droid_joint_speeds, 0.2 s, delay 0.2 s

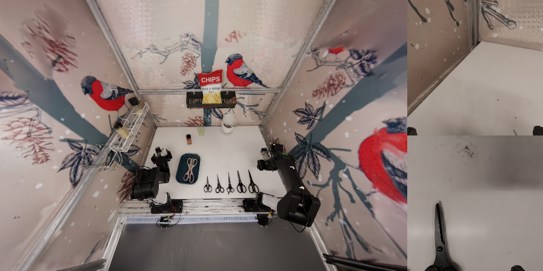R joints -16 67 53 -63 -3 -16, 218 -358 123, 22 0 -98, -1 -100 0, 53. L joints 7 88 13 63 -19 -4, 354 396 117, 88 43 -20, 43 -90 -3, 86. Camera -120 59 894, 64 0 -77, -1 -100 -1

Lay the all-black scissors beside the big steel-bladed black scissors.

[0.02, 0.00, -0.01, 0.00, 0.00, 0.02, 0.00, 0.00, 0.00, 0.00, 0.00, 0.00, 0.00, 0.00]
